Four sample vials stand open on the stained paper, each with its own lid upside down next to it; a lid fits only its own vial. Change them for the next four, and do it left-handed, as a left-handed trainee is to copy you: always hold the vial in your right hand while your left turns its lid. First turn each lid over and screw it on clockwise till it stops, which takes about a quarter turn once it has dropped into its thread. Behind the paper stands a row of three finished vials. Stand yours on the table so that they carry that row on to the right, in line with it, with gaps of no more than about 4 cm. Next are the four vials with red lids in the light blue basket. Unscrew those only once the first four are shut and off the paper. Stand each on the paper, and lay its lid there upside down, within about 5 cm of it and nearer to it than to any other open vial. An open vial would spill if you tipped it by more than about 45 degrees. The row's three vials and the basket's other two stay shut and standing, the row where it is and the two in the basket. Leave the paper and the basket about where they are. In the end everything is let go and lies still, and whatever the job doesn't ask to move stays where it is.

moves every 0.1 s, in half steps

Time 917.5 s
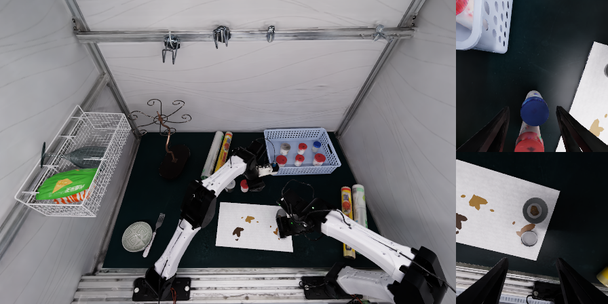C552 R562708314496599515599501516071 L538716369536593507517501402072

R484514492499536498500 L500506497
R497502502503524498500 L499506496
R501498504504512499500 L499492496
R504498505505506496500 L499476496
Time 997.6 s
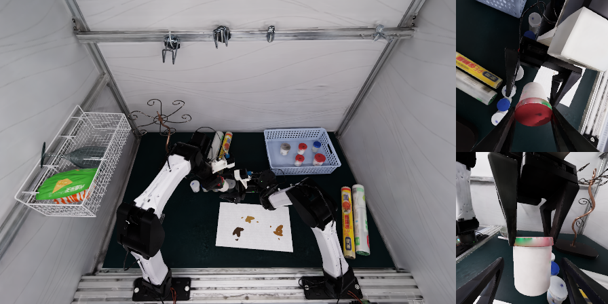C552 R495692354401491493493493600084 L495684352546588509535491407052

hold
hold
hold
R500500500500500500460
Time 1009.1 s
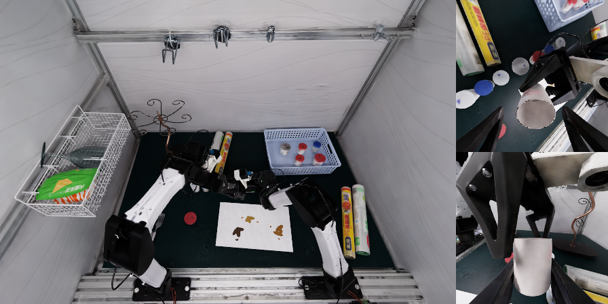C552 R495692354401492493494492600046 L494686352551583522579464451089

L507496507
L507496507
L508496504
L508496504
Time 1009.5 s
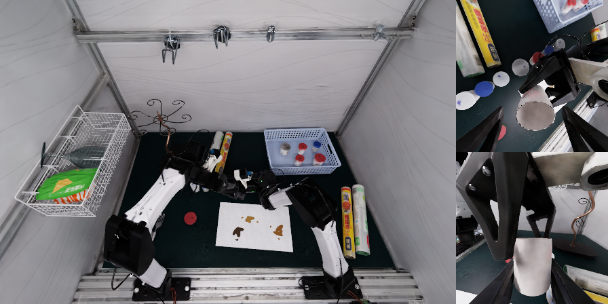C552 R495692354401492493494492600046 L495686353552582523579464450089

L505498504
hold
hold
hold
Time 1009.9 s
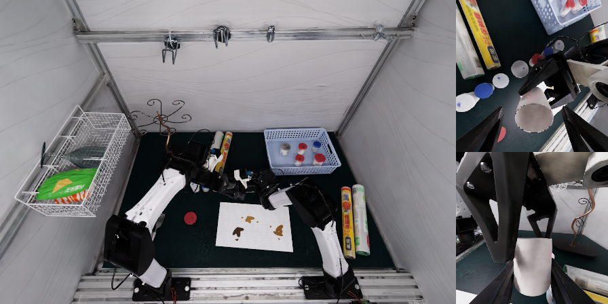C552 R495692354401492493494492600046 L495686353552582524579465450089

hold
hold
L499500498500500500460
L499500498500500500460
L499500498500500500470
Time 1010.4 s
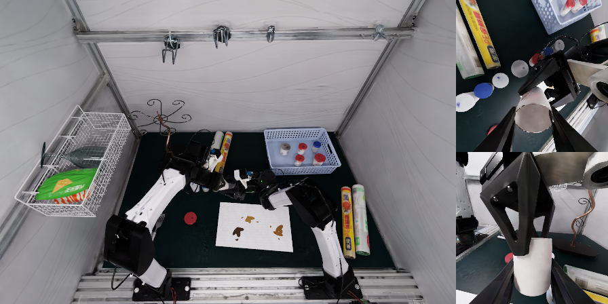C552 R495692354401492493494492600046 L495686353552582524579465450050

L500498500500500500491
L500498500500500500492
L500498500500500500493
L500498500500500500493
R500500500501500502540 L500498500
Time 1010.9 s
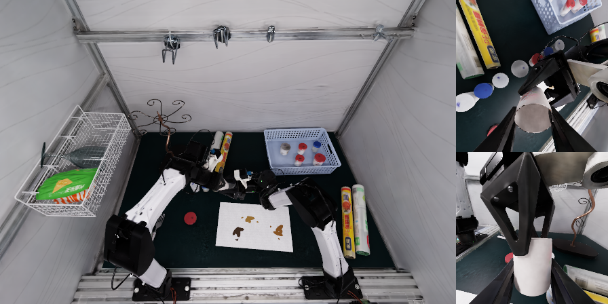C552 R495692354401492493494492600051 L495686353552582524579465450049

R500500500501500502540
R500500500500500500532
R500502500500500500506
hold
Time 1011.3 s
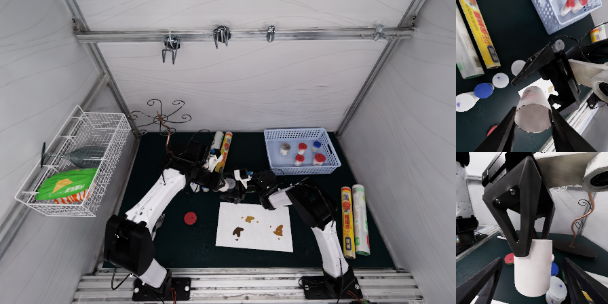C552 R495692354401491493494491599088 L495686353552582524579465450049

hold
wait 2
R520506503 L490498500
R540508504 L482498498
R573510512495504496500 L486498491500502503490
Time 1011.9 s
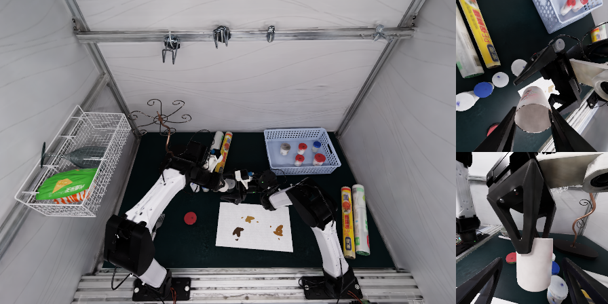C552 R497693353401491492493492599088 L495686353552583523579465450049

R598510520490510493500 L494498482501506504490
R624498539481526484500 L538504460501510512490
R637480550476538478500 L577508442502514520490
R642474561469548471500 L616514422501518526490
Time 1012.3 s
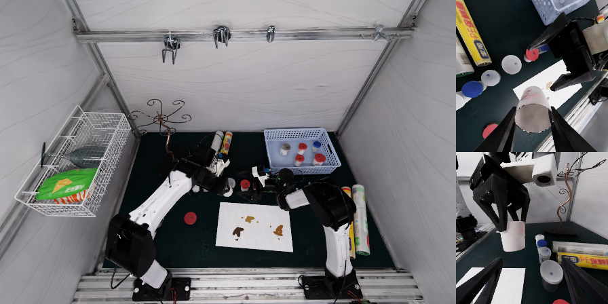C552 R517693359400499507507503600088 L503688346548586519577469444049

R643488569463554465500 L625514420501516529490
R646516573452558461500 L621516435502510530490
R651538569442560458500 L620520444503506532490
R653548565438562456500 L618522442502504533490
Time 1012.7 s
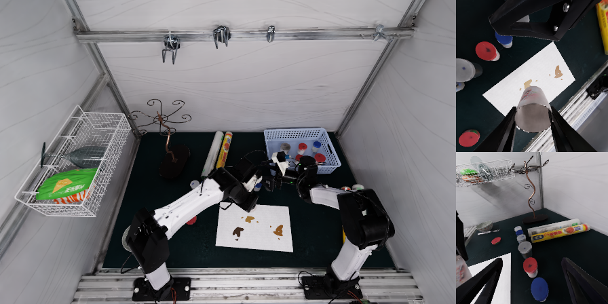C552 R540689372408518535538517591088 L527691331537592513572480433049

R654538564440562457500 L616522439503504535490
R655528561441562456500 L613522438503506535490
R657524554441560456500 L609524436503506535490
R661524549441560456500 L588536444502504533490
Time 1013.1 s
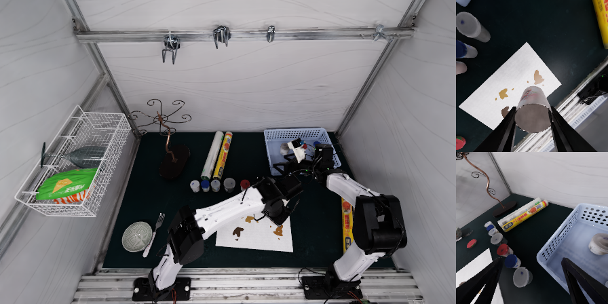C552 R564689385429545554569527567088 L551694320526596511567490427049

R662526544440560457500 L565548451501502532490
R665538541438562458500 L525566470501500529490
R664550537434562459500 L502576486501498522490
R665556531432564460500 L487580499502496516490
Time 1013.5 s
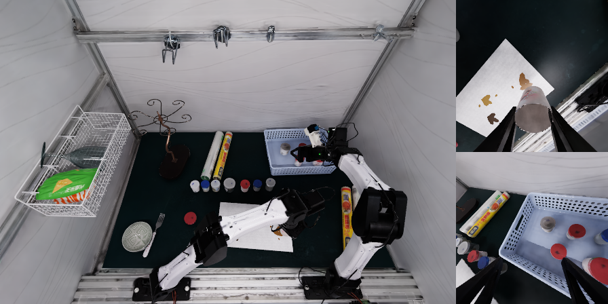C552 R588689397459569559590523536088 L559704313515598510566497425049

R666552529432566460500 L489580508503496510490
R659566519435566461490 L497568510504496505490
R652582509435566461490 L504554512
R619584491443556469490 L505536511
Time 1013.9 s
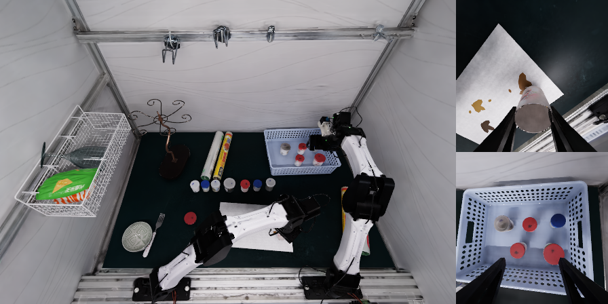C552 R610695408490587548599510502079 L558713313512599509566499425049

R592574478451544476500 L503528510
R556548465465528486500 L500520510
R535522467479518491500 L496516508
R522508472487510495500 L495514506
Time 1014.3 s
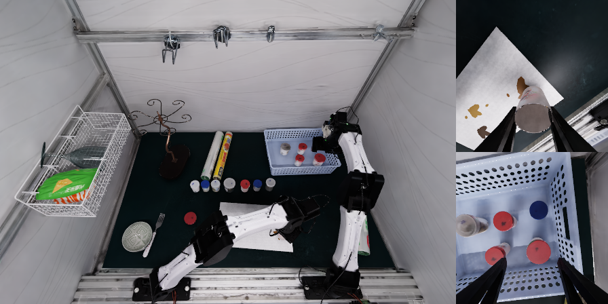C552 R617702406502593536599502488076 L559715314514599510566498425049

R518504480490506497500 L492514506
R516502484493504497500 L492514506
R513502488493504497500 L491514504
R514500492 L491514504
